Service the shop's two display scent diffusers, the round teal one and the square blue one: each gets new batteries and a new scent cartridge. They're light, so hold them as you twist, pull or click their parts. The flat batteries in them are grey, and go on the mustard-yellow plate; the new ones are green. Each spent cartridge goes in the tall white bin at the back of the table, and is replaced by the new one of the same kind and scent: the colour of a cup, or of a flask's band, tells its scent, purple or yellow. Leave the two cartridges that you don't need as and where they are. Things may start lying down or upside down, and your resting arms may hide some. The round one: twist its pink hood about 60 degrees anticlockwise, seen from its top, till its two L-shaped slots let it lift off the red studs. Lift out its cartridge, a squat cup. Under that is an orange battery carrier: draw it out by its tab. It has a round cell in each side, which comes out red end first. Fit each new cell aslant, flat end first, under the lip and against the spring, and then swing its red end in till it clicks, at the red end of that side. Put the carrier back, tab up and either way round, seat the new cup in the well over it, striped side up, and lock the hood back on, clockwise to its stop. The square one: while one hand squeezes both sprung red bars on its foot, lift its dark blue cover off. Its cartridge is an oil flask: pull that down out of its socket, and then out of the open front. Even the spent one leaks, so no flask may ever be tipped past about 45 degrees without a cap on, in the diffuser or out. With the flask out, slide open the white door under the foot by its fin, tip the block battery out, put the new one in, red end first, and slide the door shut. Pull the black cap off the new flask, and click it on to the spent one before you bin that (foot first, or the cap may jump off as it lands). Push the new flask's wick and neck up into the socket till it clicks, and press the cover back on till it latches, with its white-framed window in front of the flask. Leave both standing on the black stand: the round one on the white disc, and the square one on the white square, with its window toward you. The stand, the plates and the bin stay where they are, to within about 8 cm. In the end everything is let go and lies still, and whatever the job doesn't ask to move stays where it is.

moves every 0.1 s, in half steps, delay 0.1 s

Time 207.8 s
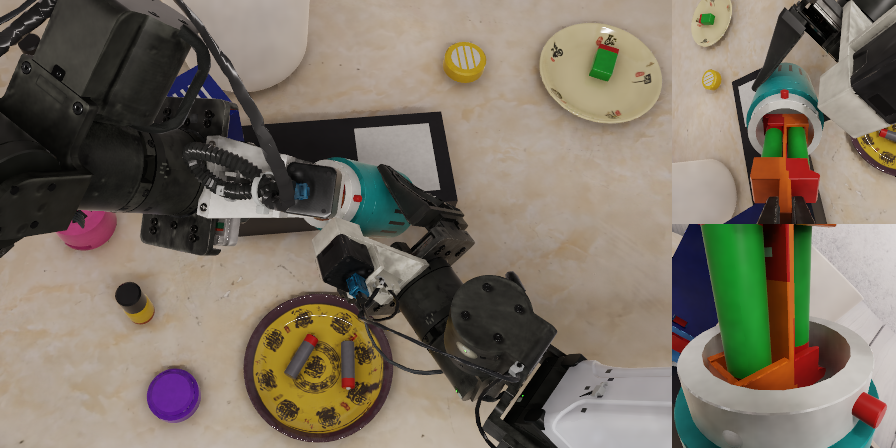C566 R505645326450510586563435543066 L488624316556577531487545411005

hold
hold
R500502500498500499508 L511508506502500501508
L522518509501498503500
L533532515
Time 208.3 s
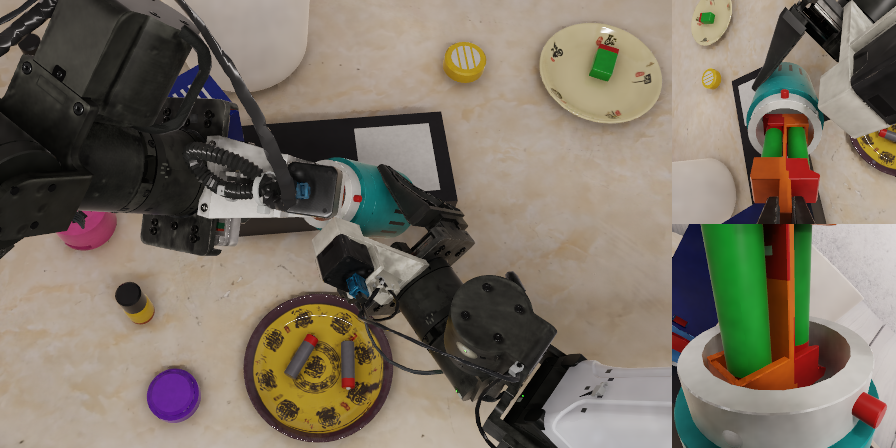C566 R505645326450510586563435543066 L488624316555577531488544411005

L539542521
L539544523
R500496500 L537544523
L531540521
L522528516
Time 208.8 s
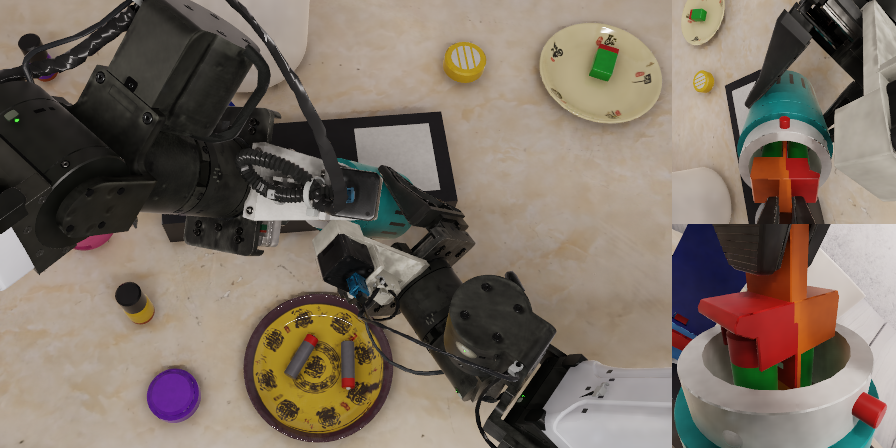C566 R506645326451510586563436544066 L494631318553579531487543411005

L518524514
L516524514
L516526514
L516526514
L516526514
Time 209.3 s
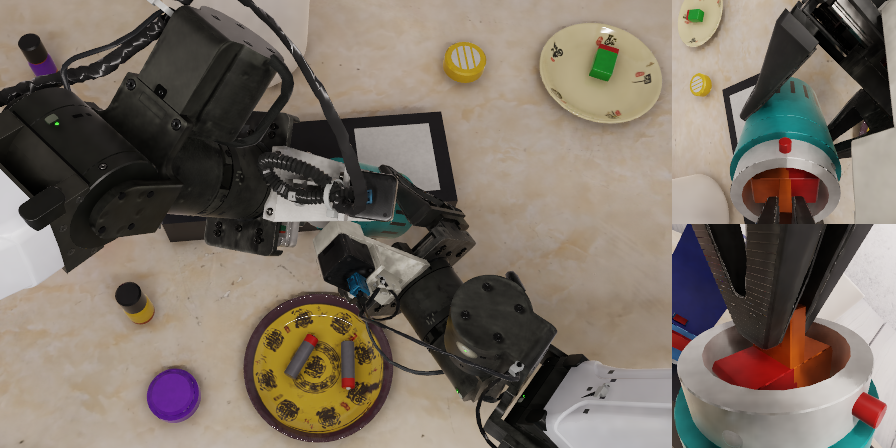C566 R506645326451510586563436544066 L497634320554579531487543411005

L516524514
L515524513
L511518512
L507514511
L507512511
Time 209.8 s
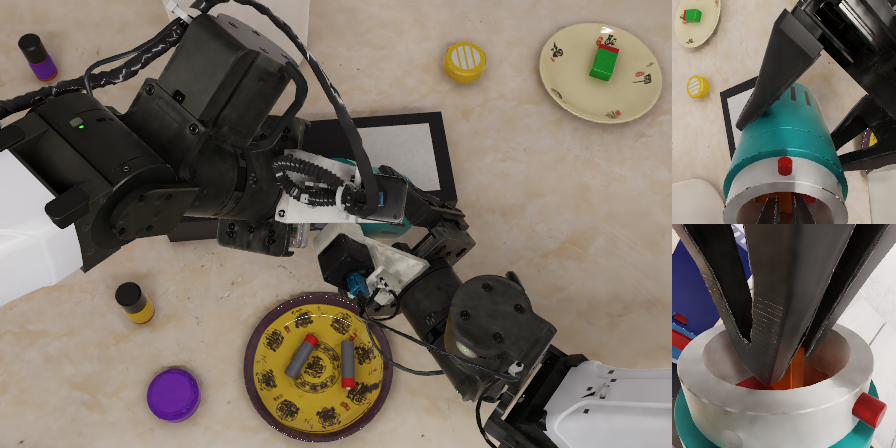C566 R506645326451511586563436544066 L499636320554579530487543411005

L505512510
L505512510
L505510510
L504506508
L503502505
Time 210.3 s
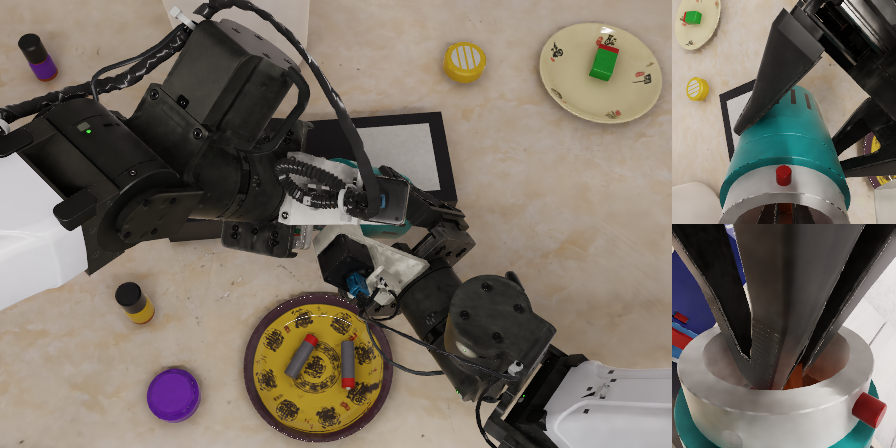C566 R506645326451511586563436544066 L500637321554578530487544411005

hold
R498496499
hold
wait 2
R499496502502500501490 L499498502502500501514
L499498502502500501509
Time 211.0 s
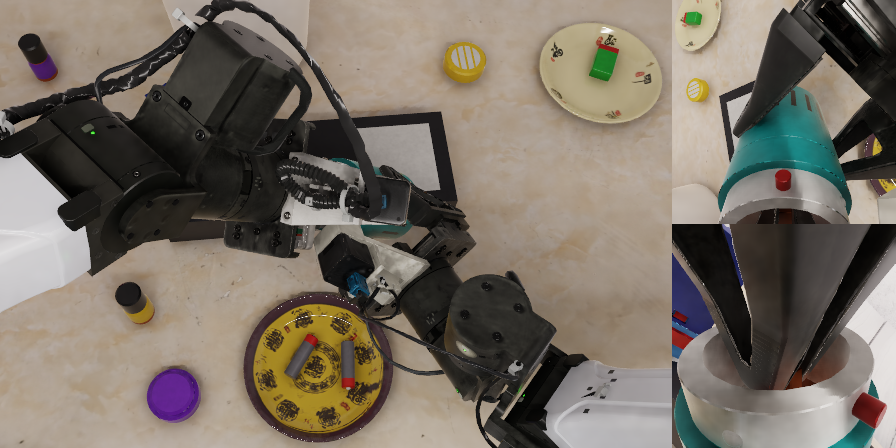C566 R506645326451511587563435544066 L500638321555578531487544411008

hold
L498502493
L498504493
L498504493
L496504494
L485490489
L476478484
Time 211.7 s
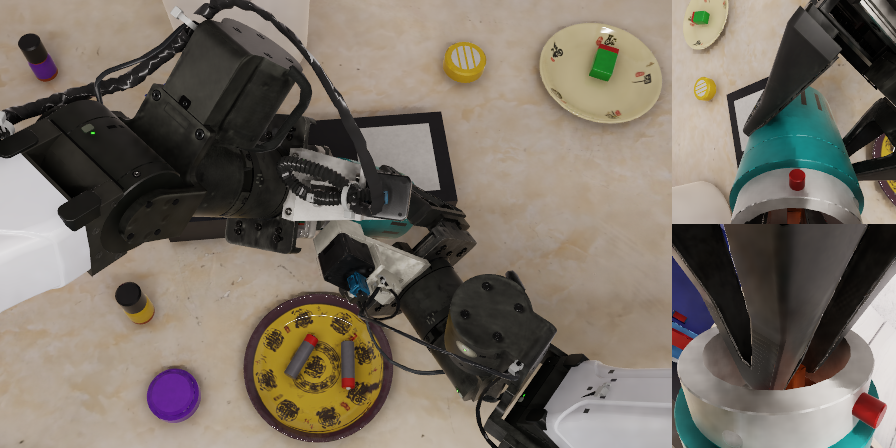C566 R506645326451511587563435543066 L500637322555577533488546412015

L471468478
L475464481
L476458484
R502504501 L479460487
R502504501 L481460487
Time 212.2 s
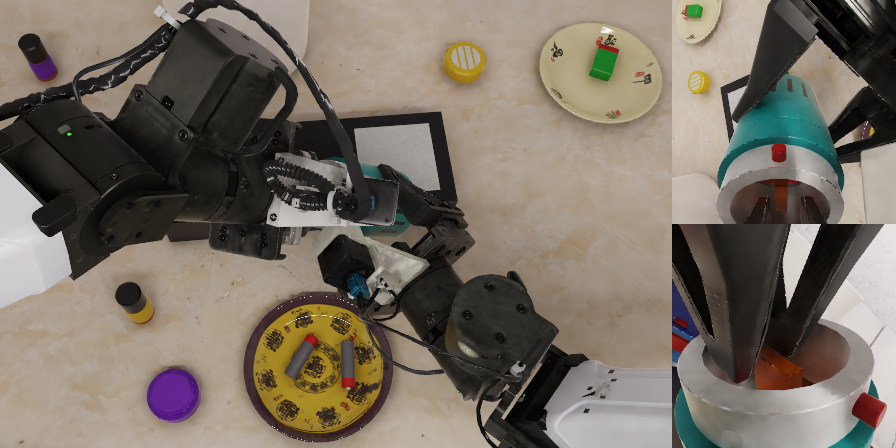C566 R505644326450510586563435544066 L497636320553579532488544411015

R502504501 L483456488
R501504503 L485456489
R501504503 L485454487502502494500
R502504501 L485454487502502494500
R502504501 L489458488502504494500
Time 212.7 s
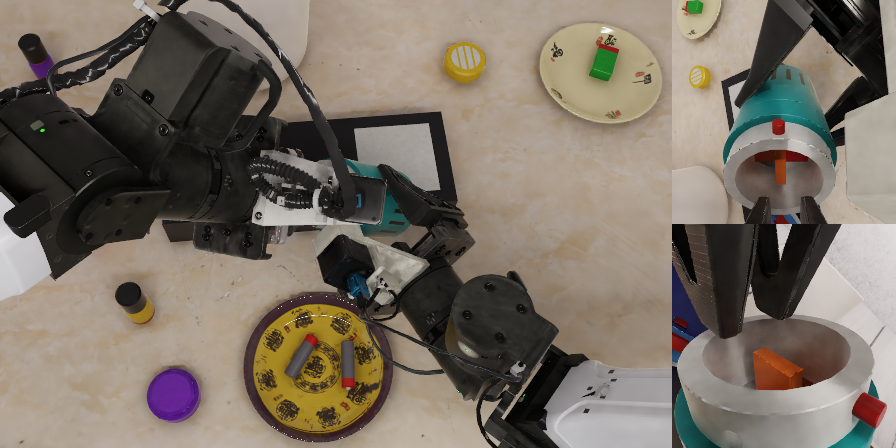C566 R505644326450510586563435544066 L494634319552579532488544411015

R502504501 L492464491502504494500
L494468492502504494500
L496470492502504494500
L496470492502504494500
L496470492502504494500
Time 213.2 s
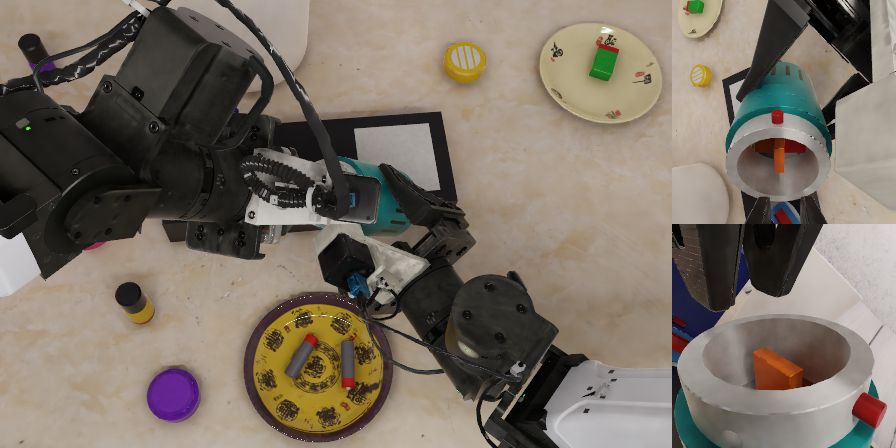C566 R506644326451510586563435543066 L493632319552579532488544411015

L498472493502502494500
L499482496
L501494496
hold
L500504500
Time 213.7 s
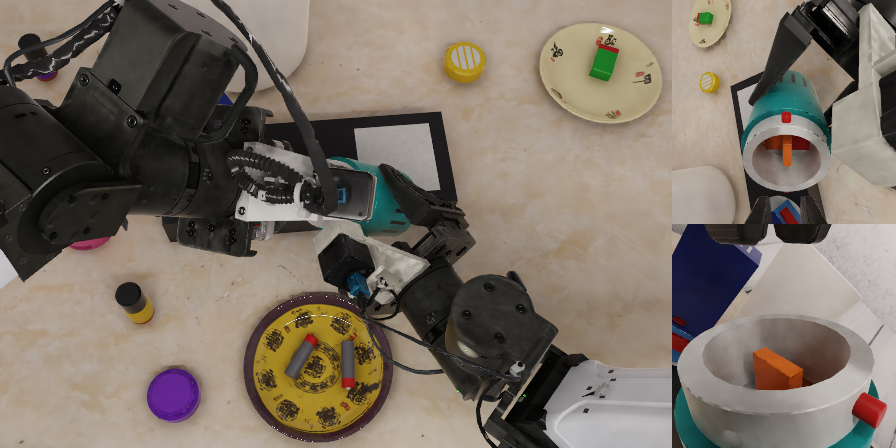C566 R506645326451510586563435543066 L493628318555577532488545412015

L500504500
L501504503
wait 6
R493508515492488506490
R484514530483478513490
R476518541477468520490
R467516542475460523490
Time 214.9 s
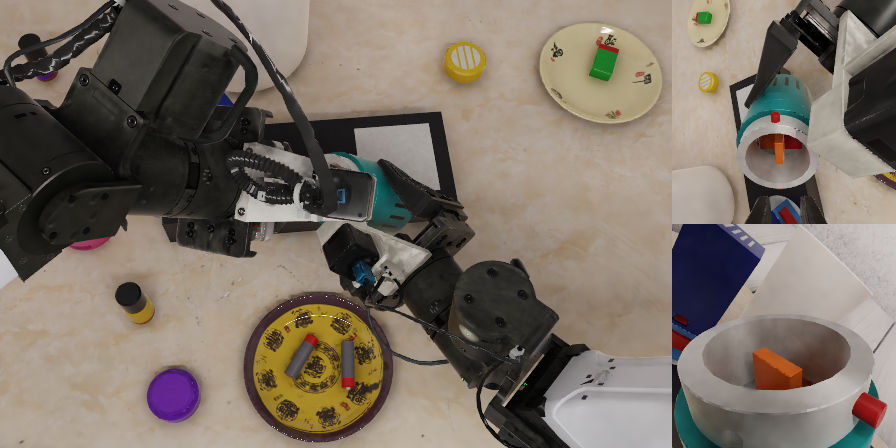C566 R506647330447512584563439548066 L493628318554578532488545411015

R461512529477456524490 L485524487495500509512
R458510520478456522490 L467544472490500518512
R461506510480460521490 L457558463486500523507
R463504511482460522490 L443574450484500530513
R468506515482462522490 L438574446483500532513
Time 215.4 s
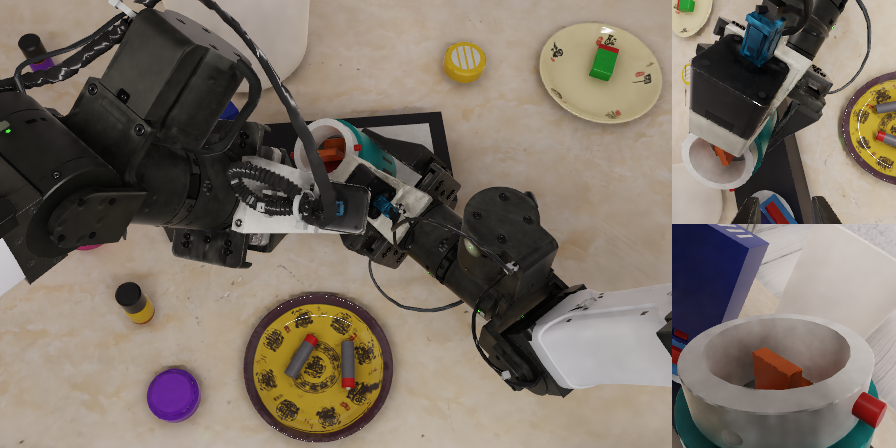C566 R502651338432516571560456567066 L490634316550582528485540410029

R472504516483464520490 L438566446486500529507
R474498517485464520490 L436562445486498529513
R472494516487464521490 L437564443486500531513
R474496515487466519490 L440562445486500531507
R475500513486466518490 L439566442486502531513
